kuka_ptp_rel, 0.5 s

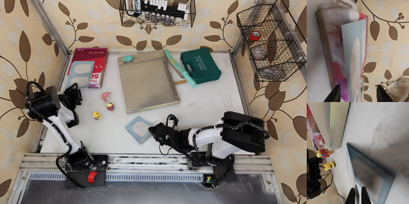R joints 73 81 18 23 20 108, 148 -12 57, 55 60 -59, -44 -40 -81, 6. L joints 23 119 27 78 23 -83, 411 407 73, 98 -1 -20, 20 -1 98, 44. Camera -185 -30 919, 50 0 -87, -3 -100 -2

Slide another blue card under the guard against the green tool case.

R: PTP_REL {A1 1.07, A2 6.93, A3 -2.95, A4 9.30, A5 1.02, A6 1.21}
R: GRIP(17.6)
L: PTP_REL {A1 -0.21, A2 0.55, A3 1.17, A4 -0.52, A5 0.06, A6 -0.10}
L: GRIP(0.0)
